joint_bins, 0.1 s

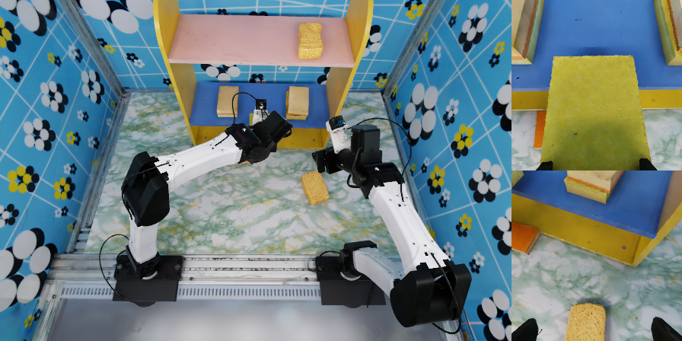R joints 8 58 47 -31 -10 -8, 305 -236 200, 70 26 -67, 34 -94 -1, 87. L joints -53 113 98 -41 -35 -39, 372 -33 187, 73 -2 -68, -4 -100 -1, 56. Camera -151 -25 899, 49 1 -87, 0 -100 0

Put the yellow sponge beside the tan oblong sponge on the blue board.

128 128 128 128 128 128 236 134 138 141 128 133 136 117
